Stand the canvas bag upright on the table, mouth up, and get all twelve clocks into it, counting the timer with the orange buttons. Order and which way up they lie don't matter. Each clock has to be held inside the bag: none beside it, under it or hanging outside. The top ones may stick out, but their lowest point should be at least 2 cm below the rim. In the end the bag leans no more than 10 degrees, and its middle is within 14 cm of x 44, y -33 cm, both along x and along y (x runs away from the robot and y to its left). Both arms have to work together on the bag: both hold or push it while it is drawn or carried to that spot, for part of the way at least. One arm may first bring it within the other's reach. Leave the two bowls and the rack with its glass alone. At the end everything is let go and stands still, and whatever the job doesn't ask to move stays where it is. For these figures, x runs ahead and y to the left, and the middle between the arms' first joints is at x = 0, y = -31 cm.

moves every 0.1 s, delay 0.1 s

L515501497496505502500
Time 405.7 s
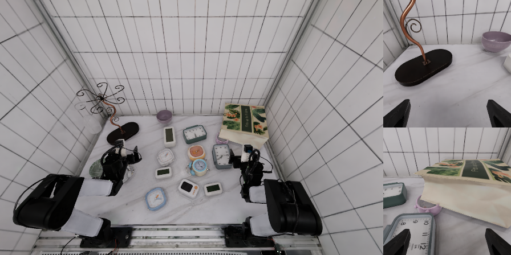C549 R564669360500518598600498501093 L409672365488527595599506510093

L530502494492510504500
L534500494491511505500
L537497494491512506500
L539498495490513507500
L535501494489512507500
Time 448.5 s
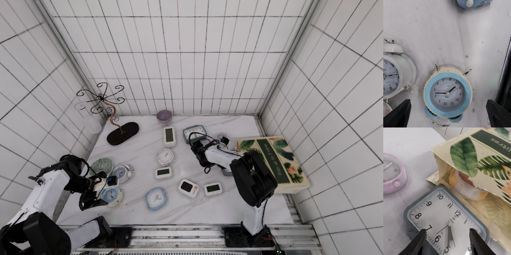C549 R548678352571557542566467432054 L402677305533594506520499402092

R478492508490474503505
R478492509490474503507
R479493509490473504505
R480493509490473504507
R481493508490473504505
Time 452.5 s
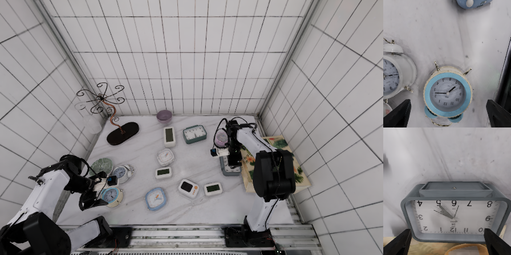C549 R552682350503600497501503600090 L402677305533594506520499402092

R497498506503500502500
R499499503
hold
hold
hold
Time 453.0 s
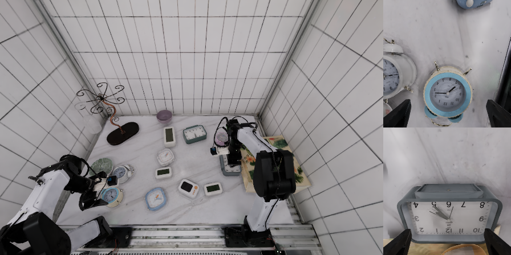C549 R551682352500600499501501600090 L402677305533594506520499402092

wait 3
R486502499500499498500
R471505499500499496500
R467506499500499495500
R466517500500499494500
R472527502499501493500
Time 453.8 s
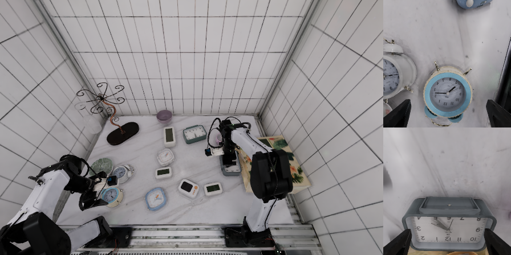C549 R541682351502600500496500600090 L402677305533594506520499402092

R483525503499503494500
R491531501499503495500
R499536501500503497500
R509534500500503497500
R515528501500502497500
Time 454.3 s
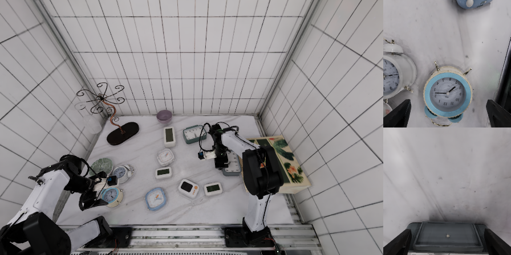C549 R536691352505600500496500600090 L402677305533594506520499402092

R512515503
R510509503
R509508501500500497460
R509507500499500496460
R509507499499500496463
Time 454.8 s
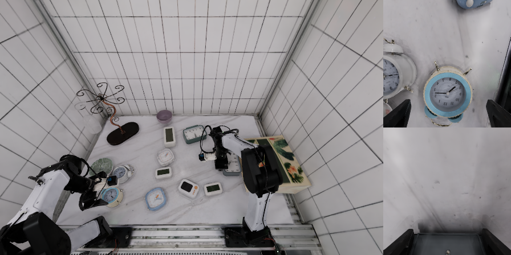C549 R537695352504600501498499600084 L402677305533594506520499402092

R509507499499500496463
R509507499499500496463
R509507499499500496490
R509507499499500496490
R509507499499500496490
R508507499499500496490
R508507499499500496490
R499505498499500496490
R488503498499500496490
R486490498499500496490
R485477499499501497490
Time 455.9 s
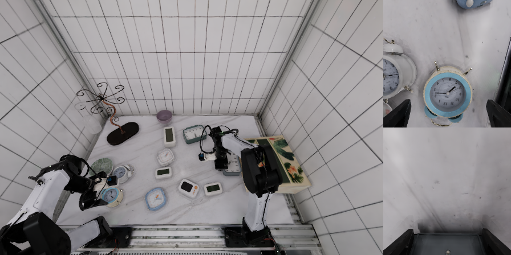C549 R537695352506600501497500600084 L402677305533594506520499402092

R486468485497501500490
R486462471496501503490
R488468462495501504490
R489473463496501504490
R489480468496501504490
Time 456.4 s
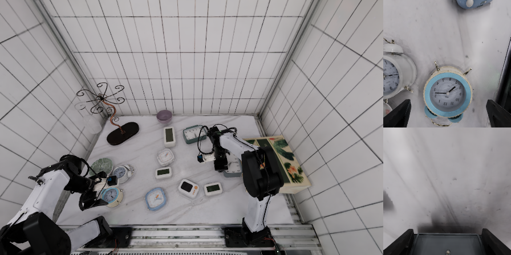C549 R536689346509600497497504600084 L402677305533594506520499402092

R488486474496501505490
R487487478497501505490
R487485481498501505490
R486485482499501505490
R487485482499502505490
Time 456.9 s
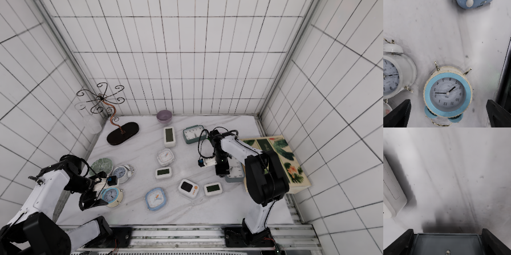C549 R537689340510599493496508600084 L402677305533594506520499402092

R487486482499502506490
R487486484499502506490
R486486487499501506490
R486486490499501505490
R486486491499501505490
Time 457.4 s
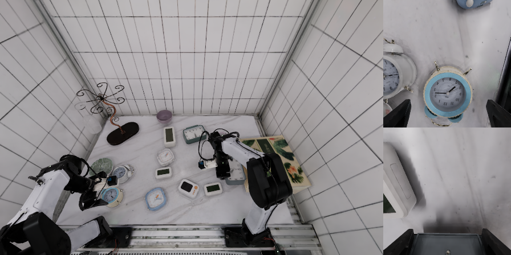C549 R537689337509599492497509600084 L402677305533594506520499402092

R486486491499501505490
R486486492500501505490
R486487492500501505490
R489488494500501504490
R494491497500501503490
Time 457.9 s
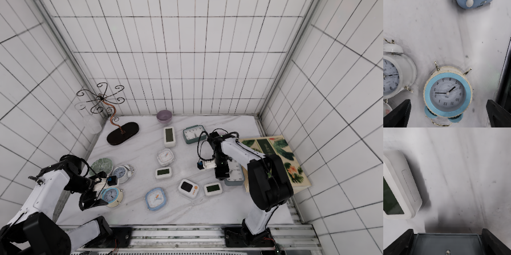C549 R535687335507599491496509600084 L402677305533594506520499402092

R497495499
R498497502
R499498504
R499498504
R500499503
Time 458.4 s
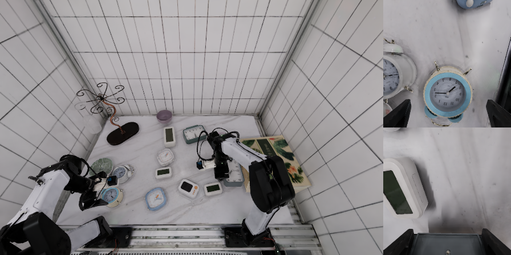C549 R534685334504599490498510599084 L402677305533594506520499402092

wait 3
R508500501
R516500502
R525501502
R532502500
R535505498
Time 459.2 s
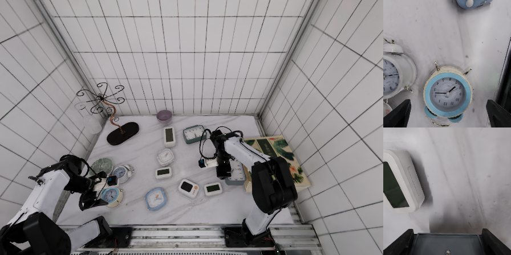C549 R537684336503600492499508600084 L402677305533594506520499402092

R534506497499498498490
R533507498499497498490
R532508497499497498490
R533508497499497498490
R533509498499497498490
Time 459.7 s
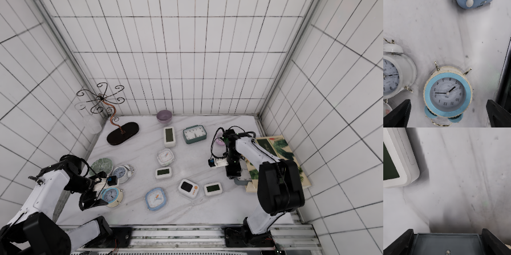C549 R549684336502600492500508600084 L402677305533594506520499402092

R524508497499497498514
R515507497499496498509
R507506497499496498508
R504506497499497499500
R504507496
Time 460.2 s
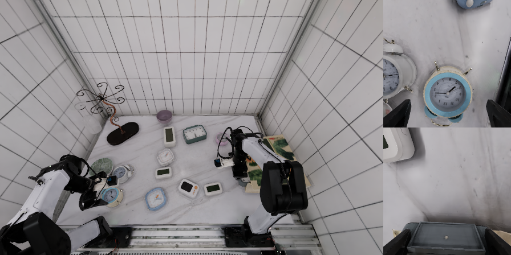C549 R555684336504600492499508600092 L402677305533594506520499402092

R504507496
R503506497
R502504498
R505503499499499491500
R509502499500500482500
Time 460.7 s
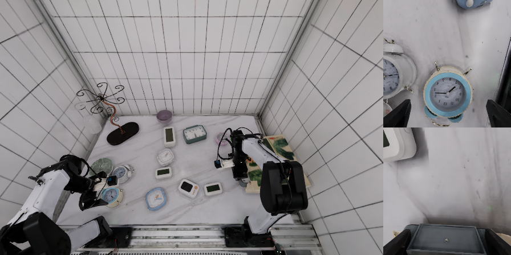C549 R556686335504600492497508600092 L402677305533594506520499402092

R513501500500500475500
R516501500500502471500
R520501499500504470500
R523501498500505469500
R527499499500505468500
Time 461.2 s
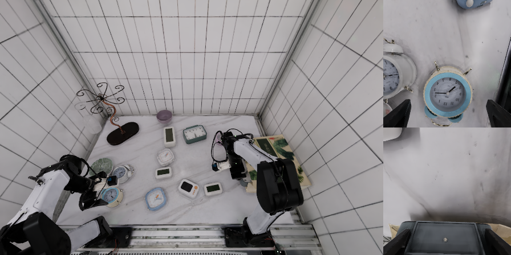C549 R558685336534594494497507600092 L402677305533594506520499402092

R530498499500504467500
R511490499503503475500
R491482500507501483500
R485482500507501491500
R491484503513500495492
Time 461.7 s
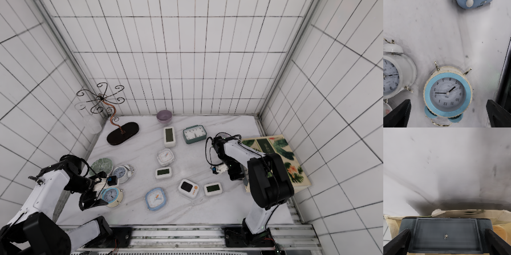C549 R559683336556583499496504600092 L402677305533594506520499402092

R500486506519499497492
R503486508524497498490
R501488513527496498494
R499490518529495499491
R499491521530495499493
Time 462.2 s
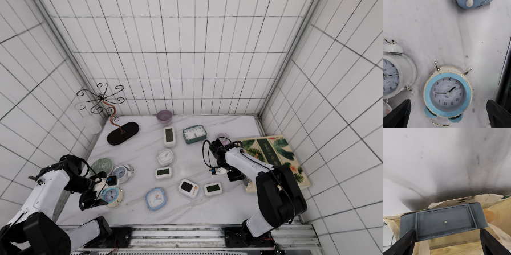C549 R560680336558580518493483598078 L402677305533594506520499402092

R498489522531496499491
R498487524532497498494
R498485524532498498491
R498484524533499498493
R498482524534500498490
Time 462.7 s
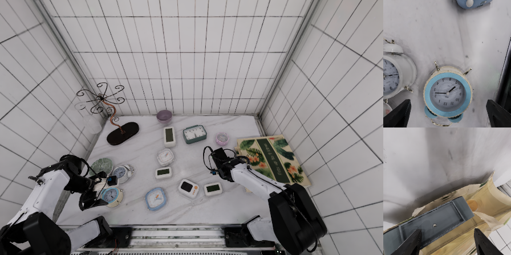C549 R560679339556567548486451586061 L402677305533594506520499402092

R499480525535501499493
R499478524535502500490
R498476524536503501494
R497474524537505502494
R497473523537506503500
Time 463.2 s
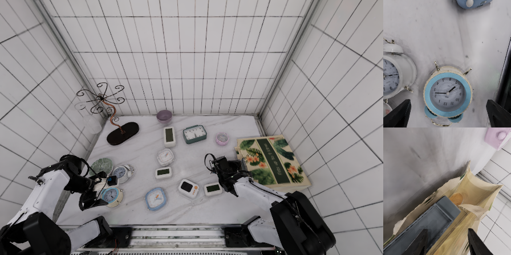C549 R561677342557549566483428568049 L402677305533594506520499402092

R497473523537507504500
R497474521537507505500
R497474519537508507500
R497472518538509509500
R498470517538510511500
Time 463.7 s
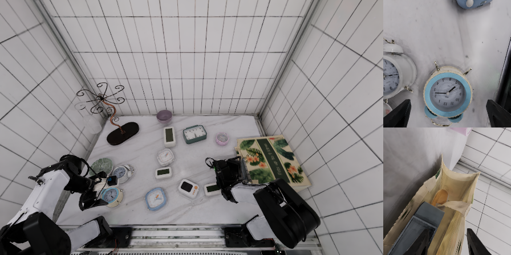C549 R562675348562523575487409539046 L402677305533594506520499402092

R498470515538510512500
R499473510531507511500
R498476506523505509500
R498478504518503508500
R498485503513502506500
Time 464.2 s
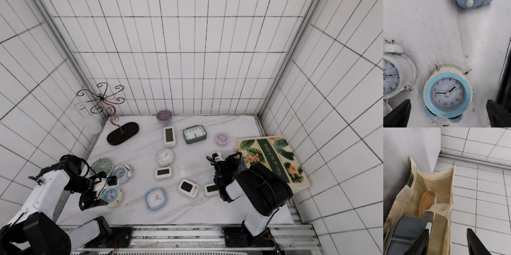C549 R562670351567509574494402517046 L402677305533594506520499402092

R497490503509501505500
R497493503507500504500
R497495503506500503500
R497496503505500503500
R498498502503500502500
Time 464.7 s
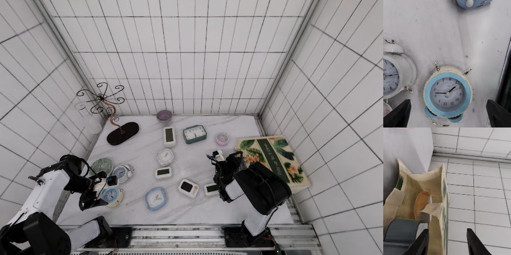C549 R562667351567505574497400509046 L402677305533594506520499402092

R499498501
hold
hold
hold
R510501496500503500500
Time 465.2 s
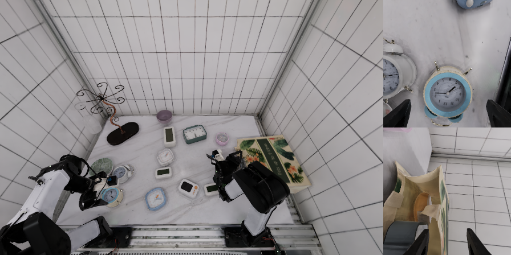C549 R562667351567504574498400508046 L402677305533594506520499402092

R520503492501507499500
R528503489500510499500
R533505486499512498500
R533503485498511498500
R531503485498511498500
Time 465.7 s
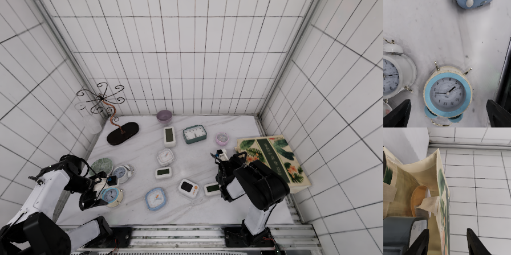C549 R570667349575503567500400504046 L402677305533594506520499402092

R522504489497507498484
R513503492497504498484
R506503495497502498492
R505504495497501498500
R505504496496501498500
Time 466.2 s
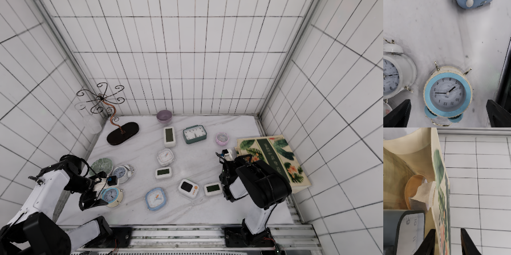C549 R574667347578502562500400504031 L402677305533594506520499402092

R505504496496501498500
R504504497496501498484
R502503498497500499484
R501503499498500499492
hold
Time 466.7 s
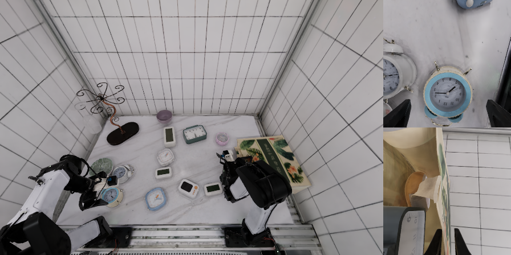C549 R575668346579503562499400506015 L402677305533594506520499402092

hold
hold
R500500500500500500484
R500500500500500500484
R500498500502500501495
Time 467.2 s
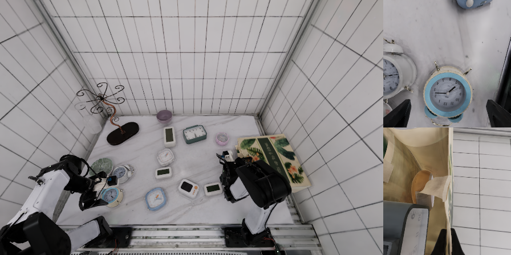C549 R575668346579503562498400508005 L402677305533594506520499402092

R501498500502500501495
R501498500502500501495
R499494500501500503495
R497490500501500504495
R493480500501500509495
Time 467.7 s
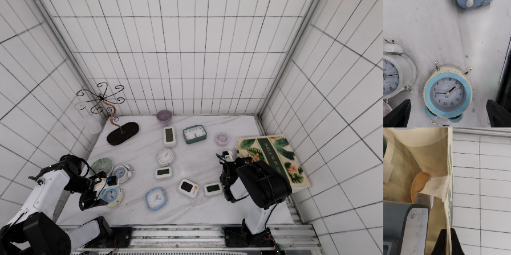C549 R575668346578504562498400509005 L402677305533594506520499402092

R489471501501501513495
R489462501501501518495
R489461501498500520495
R496466497493499521495
R502466493492499523495
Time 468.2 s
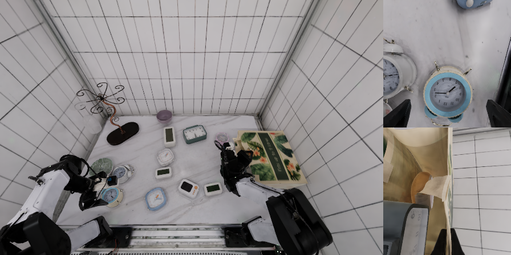C549 R572654348575518563520402504005 L402677305533594506520499402092

R509463489493499524495
R514462487495500524495
R515465486495499523495
R514465487496498522495
R515462489498498523495
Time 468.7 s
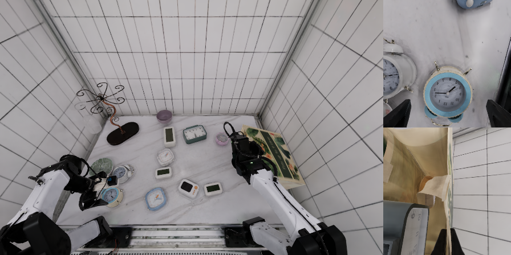C549 R578643347565546561549414512006 L402677305533594506520499402092

R515458491500497523495
R512458492502496523495
R508460493502495523495
R500465495502492523495
R495466498503491523495
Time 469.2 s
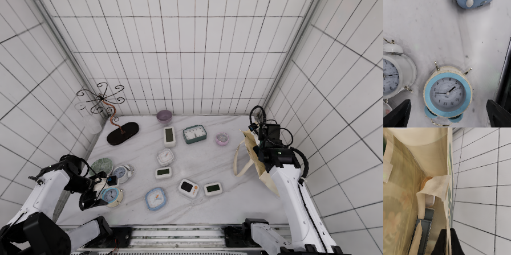C549 R587633343549566558574434514006 L402677305533594506520499402092

R490471501503489522495
R487475502502487521495
R484477505502485521495
R483478507502484521495
R482481510502484520495
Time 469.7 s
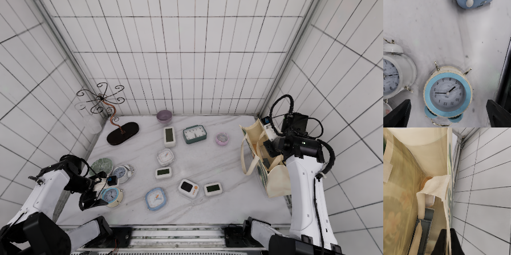C549 R588630343524579557589459521006 L402677305533594506520499402092

R482484511502483520495
R481491512502484520495
R482497511502485520495
R483503509503487516495
R484506508504489514495
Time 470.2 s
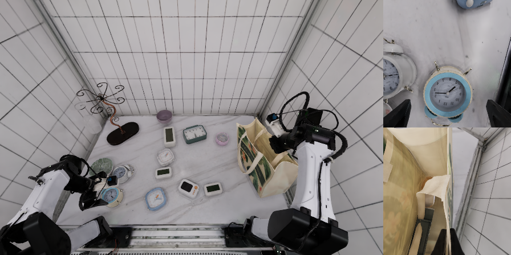C549 R589633346500584555593480530006 L402677305533594506520499402092

R492512507503492513495
R500518506502495513495
R509519506501498513495
R515519504499499513495
R512516504498499511495
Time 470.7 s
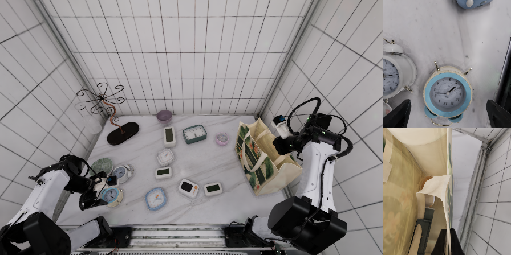C549 R594638347490581558595491528006 L402677305533594506520499402092

R508512503497498508495
R499507502497497504540
R496506501497497502540
R493503500498496502527
R491500499499496501500
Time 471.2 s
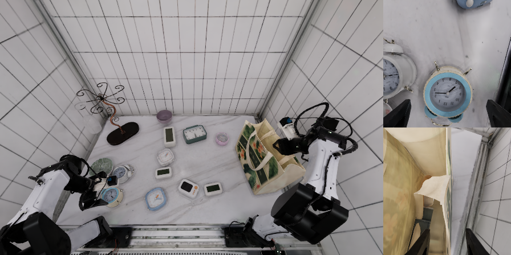C549 R599641348487581557596497527044 L402677305533594506520499402092

R491499498499497502500
R491499498499497502500
R491499498499497502500
R491499498499497502500
R492480499503498503500
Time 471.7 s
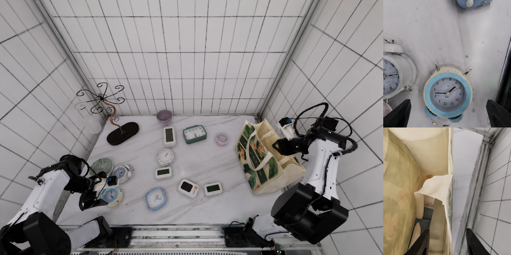C549 R598642348486581556596497528045 L402677305533594506520499402092

R494461500508499503500
R496446501512499504500
R496443500513499505500
R497463497508500505500
R497484497503500505500
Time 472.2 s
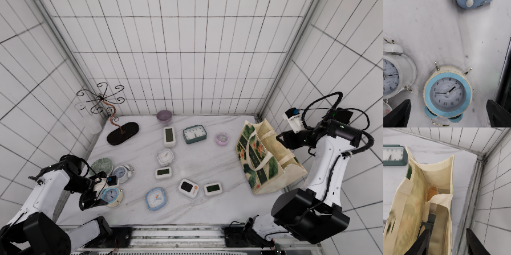C549 R597625349484574565595494530045 L402677305533594506520499402092

R497501497499500505500
R499504498499500504500
hold
hold
R502501500
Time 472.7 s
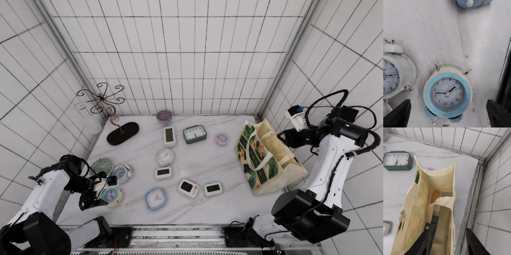C549 R595622348481573566595497531045 L402677305533594506520499402092

R501501500
hold
hold
hold
R487496504500501500505
R474491508499500500505
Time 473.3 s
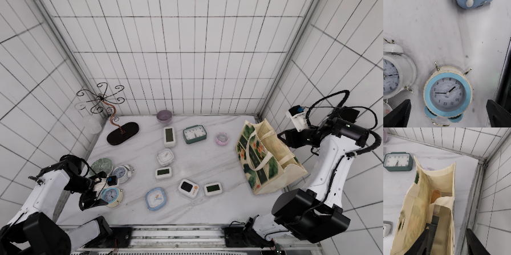C549 R596623349481572566595498531046 L402677305533594506520499402092

R463486511
R472485507
R474481506502504497506
R473479507503505496506
R465478511503505496500
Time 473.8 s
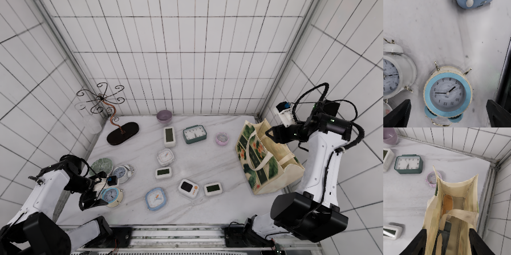C549 R583622352476574563594502534053 L402677305533594506520499402092

R475481509503505497500
R479483510504506497506
R477486512504507497506
R467486515504505496500
R476487511504505497500
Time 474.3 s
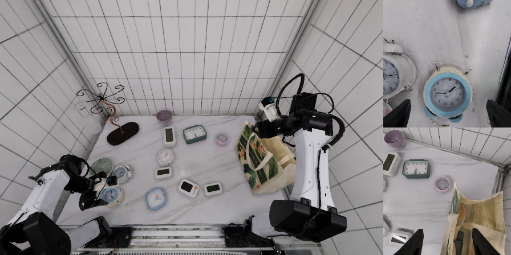C549 R566620357475575561593502536060 L402677305533594506520499402092

R480491512505507497506
R479494514505507497506
R469497518505506497500
R478495514505505498500
R482499516505507498506
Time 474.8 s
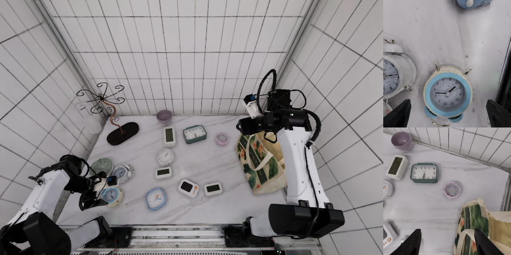C549 R554620361475575561593501537066 L402677305533594506520499402092

R481505519504507498506
R472511522504506498500
R479507519504505499500
R483510521504506499506
R481512523505506499506
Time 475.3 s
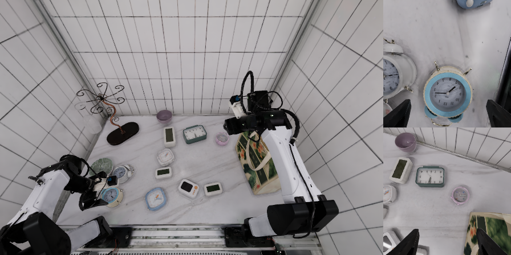C549 R544625365476575561593501536072 L402677305533594506520499402092

R474517526505505499500
R479512521504504499500
R482512523505505499506
R482513524506506499506
R475519526506505499500
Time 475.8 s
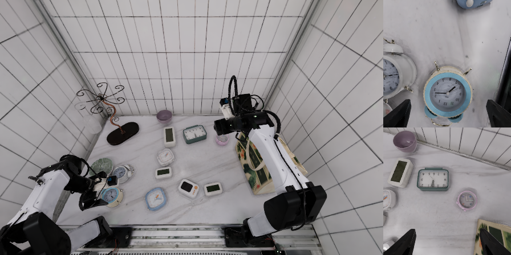C549 R535633370477576561594501535081 L402677305533594506520499402092

R481514521505504500500
R484515523505505500506
R484515524506505500506
R477521527506504500500
R482517521505503500500
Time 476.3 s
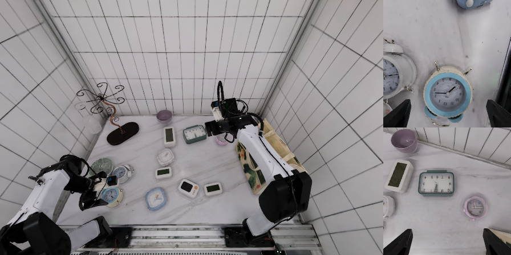C549 R526642376477576560594501535087 L402677305533594506520499402092

R484517522505504500505
R484517524506505500505
R479522527507504500500
R483519521505503500500
R485520522505504500500
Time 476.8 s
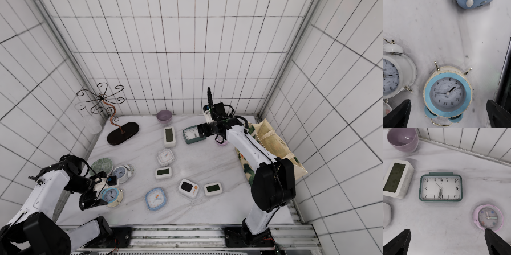C549 R518653382476577560593501536092 L402677305533594506520499402092

R485518525506504500500
R481523528507504500500
R485517522506503500500
R486516524506503500500
R486515527507503501500
